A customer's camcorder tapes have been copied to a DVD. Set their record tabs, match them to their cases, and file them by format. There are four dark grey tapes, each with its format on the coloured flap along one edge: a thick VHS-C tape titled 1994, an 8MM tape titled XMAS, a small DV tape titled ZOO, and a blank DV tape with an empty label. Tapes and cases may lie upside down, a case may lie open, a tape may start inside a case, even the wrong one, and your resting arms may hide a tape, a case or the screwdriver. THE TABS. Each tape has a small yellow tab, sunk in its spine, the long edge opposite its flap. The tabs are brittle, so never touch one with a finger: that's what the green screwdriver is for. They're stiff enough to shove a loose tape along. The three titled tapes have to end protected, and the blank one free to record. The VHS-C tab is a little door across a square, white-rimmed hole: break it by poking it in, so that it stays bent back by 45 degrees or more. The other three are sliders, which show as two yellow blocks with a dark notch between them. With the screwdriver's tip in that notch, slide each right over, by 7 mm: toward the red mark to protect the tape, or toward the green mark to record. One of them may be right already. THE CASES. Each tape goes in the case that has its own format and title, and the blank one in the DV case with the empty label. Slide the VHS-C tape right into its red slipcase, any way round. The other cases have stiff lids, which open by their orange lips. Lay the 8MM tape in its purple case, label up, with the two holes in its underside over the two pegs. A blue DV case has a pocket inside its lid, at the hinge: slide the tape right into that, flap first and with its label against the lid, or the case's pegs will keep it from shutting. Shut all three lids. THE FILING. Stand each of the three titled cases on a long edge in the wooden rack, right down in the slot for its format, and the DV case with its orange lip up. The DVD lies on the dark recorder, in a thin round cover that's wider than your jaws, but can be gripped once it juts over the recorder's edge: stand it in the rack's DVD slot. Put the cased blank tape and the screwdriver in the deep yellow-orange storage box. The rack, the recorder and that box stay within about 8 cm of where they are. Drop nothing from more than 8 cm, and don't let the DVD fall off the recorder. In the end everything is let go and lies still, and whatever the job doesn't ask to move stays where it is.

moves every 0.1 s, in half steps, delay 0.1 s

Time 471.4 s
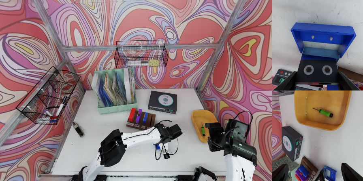C546 R596663320506579561508561421086 L535698330507592539402513486065

L492498499
L492498499
L494498499
L494498499
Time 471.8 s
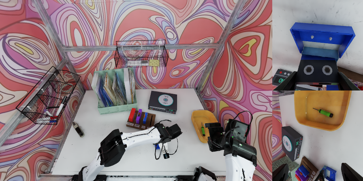C546 R596663320506579561508561421086 L535698330506592539402513486065

L498498496
L508492499
L518488502503500492490
L520488502503500492490
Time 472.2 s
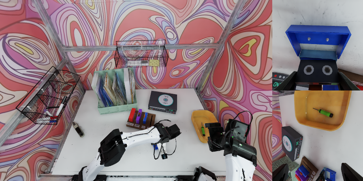C546 R596663320506579561508561421086 L531699329502593538401508485065

L520490502503500492490
L520490502503500492490
L518490502503500492490
L514490503503500494490
L508492503
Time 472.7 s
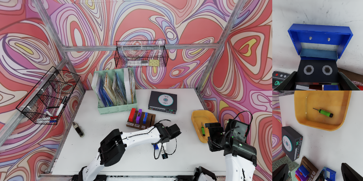C546 R596663320506579561508561421086 L532699330503592538402510485065

L504494502
hold
hold
hold
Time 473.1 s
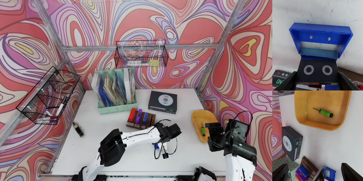C546 R596663320506579561508561421086 L533698330505592539402511485065

L502500502499500506490
L502502502497500512490
L502508502494500519490
L490536499490500529490
L475560492487500531490
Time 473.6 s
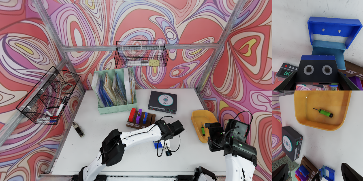C546 R596663320506579561508561421086 L538692332508591540402515486065

L467568491486500527490
L469556491488500521490
L477550492487500515490
L481556490487502515490
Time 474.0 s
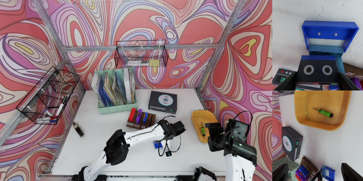C546 R596663320506579561508561421086 L537695332502593538401508485065

L481556492487502513490
L481554494487502515490
L480552496489500515490
L480550496491500515490
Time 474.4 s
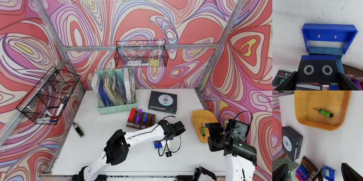C546 R596663320506579561508561421086 L537696331502593536401508485065

L480546498491500513490
L480544498491500513490
L480544498491500513490
L482542496491500513490
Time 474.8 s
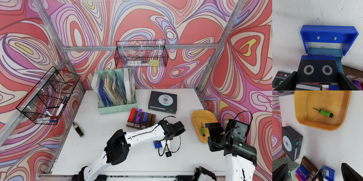C546 R596663320506579561508561421086 L537697331502593536401507486065

L482542496491500513490
L482532496493500513490
L482524496493500513490
L483514491495500508490
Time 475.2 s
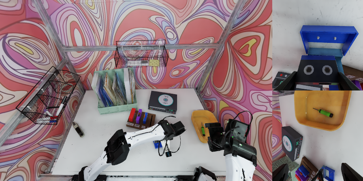C546 R596663320506579561508561421086 L537697331501593536401507486065

L487506485497500506490
L488500483502500502490
L488492479506500497490
L490486477509500491490
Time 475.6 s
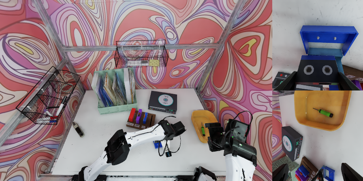C546 R596663320506579561508561421086 L537697331502593537401507487065

L492478475511498487490
L496478480507496489490
L503478486505496492490
L505478492503496492490
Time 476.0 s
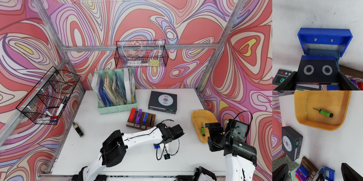C546 R596663320506579561508561421086 L535697329503592540401509487065

L505478494503498492490
L505478494503498494490
L505478494503498494490
L503480494503500494490
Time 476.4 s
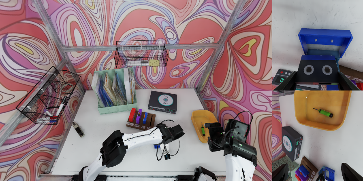C546 R596663320506579561508561421086 L535697328504592540402510486065

L504480496503500494490
L504480500501500494490
L504482504
L504488504
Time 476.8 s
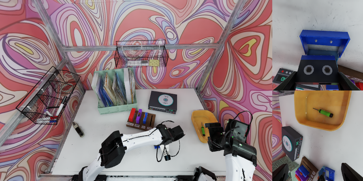C546 R596663320506579561508561421086 L535695327505591540402511486065

L504492502
L504494502
L504494502
L504494502
L502496502
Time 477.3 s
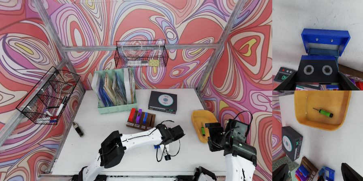C546 R596663320506579561508561421086 L535694327505591540402512486065

hold
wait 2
L497502508499498510490
L491502515498496518490
L489508517496496524490
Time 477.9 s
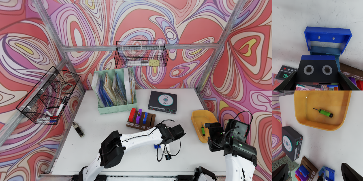C546 R596663320506579561508561421086 L537691328507591541402514486065

L475540516495494531490
L459562516492494543490
L455562518492492545490
L460550520492492545490
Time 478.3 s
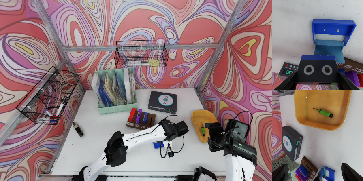C546 R596663320506579561508561421086 L539689330500592540401507484065

L457546516494494541490
L455544508493494535490
L452546500493496531490
L462542501496496524490
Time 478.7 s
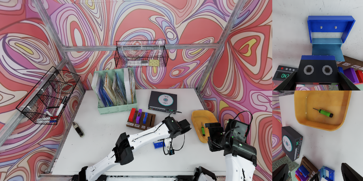C546 R596663320506579561508561421086 L538689332493592538401499483065

L472540504498498520490
L476540506498498518490
L480538506497498516490
L486528505499498510490
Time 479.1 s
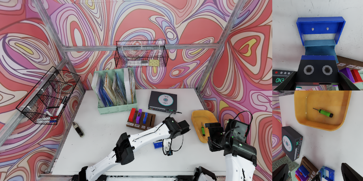C546 R596663320506579561508561421086 L534693332485592536402491482065

L494510505
L500496502
L502496500
L502496500
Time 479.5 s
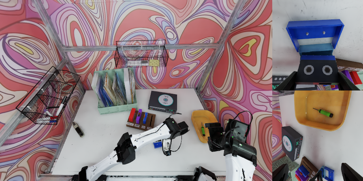C546 R596663320506579561508561421086 L533695332482591536402488482065

L502496500
L502496500
L502496500
L502496500
L502494500
L502492500
L502492500
L502492500
L502492500
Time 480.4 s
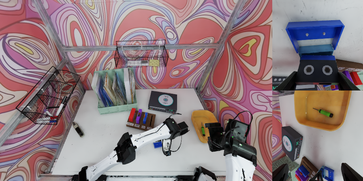C546 R596663320506579561508561421086 L533696332482591536402488482065

L502490500
L502490498
L502490500
L502490498
L502492500
L500492500
L500494498
hold
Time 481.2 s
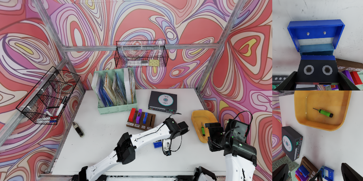C546 R596663320506579561508561421086 L534695332483591537402490482065

hold
L498504498
L498504498
L500504498
L496510500
L494514505502500504490
L496514504
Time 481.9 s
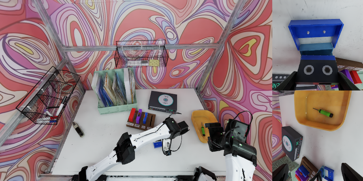C546 R596663320506579561508561421086 L533694332483591537402489482065

L501512508
L503514506
L503516506
L503516506
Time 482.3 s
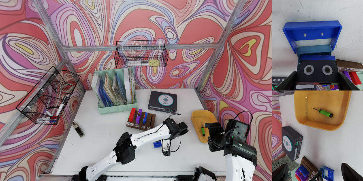C546 R596663320506579561508561421086 L532697332481591537403487482065

L505510508
L505506506
L505502506
L503502506
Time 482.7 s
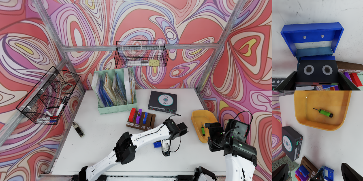C546 R596663320506579561508561421086 L533697332481591537403488482065

L503502506
L503502506
L503502506
L500502504
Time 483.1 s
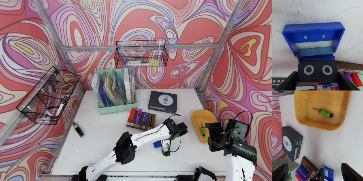C546 R596663320506579561508561421086 L533697332482591537402488481065

hold
hold
hold
hold
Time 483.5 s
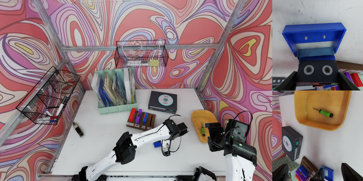C546 R596663320506579561508561421086 L533698333482591538402488481065

L502500502
L506502505
L511502507
L511506507
L500526502497498508490
L490546499495498514490
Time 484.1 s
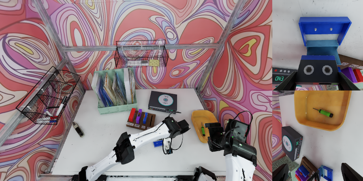C546 R596663320506579561508561421086 L536692334488591540402496481065

L488552497493500515490
L490546497495500512490
L490542497495500510490
L494538499497500508490
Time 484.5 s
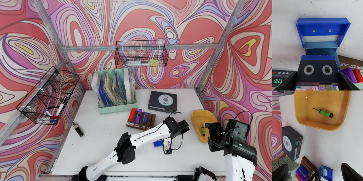C546 R596663320506579561508561421086 L535694334486591539402493481065

L496530498497500506490
L502516500
L504504500
L504496500
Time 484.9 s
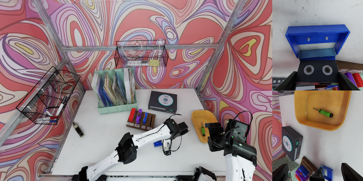C546 R596663320506579561508561421086 L534699334481591538403488481065

L506492499
L504492500
L502492500
L502492500
L502492500
L502492498
L502492500
L502492500
L502492500
L502492500
L502492500
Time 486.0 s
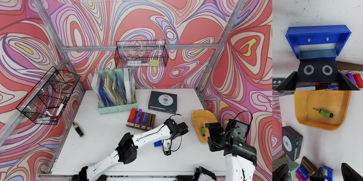C546 R596663320506579561508561421086 L535699334482591538403489481065

L500494500
L500496500
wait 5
L500502498506504495490
L504506498511508487490
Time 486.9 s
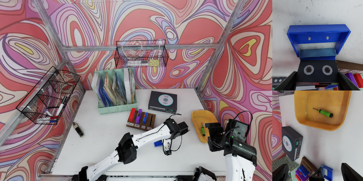C546 R596663320506579561508561421086 L535699334483591538402489481065

L504504502511508485490
L517496513510506479490
L523502516508504481490
L517510511505504486490
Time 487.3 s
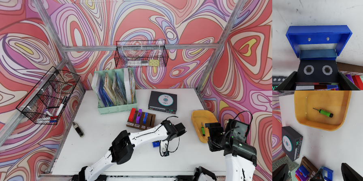C546 R596663320506579561508561421086 L533699333487591540402494483065

L511508509503504490490
L511500507503502492490
L511498507503502494490
L508498505
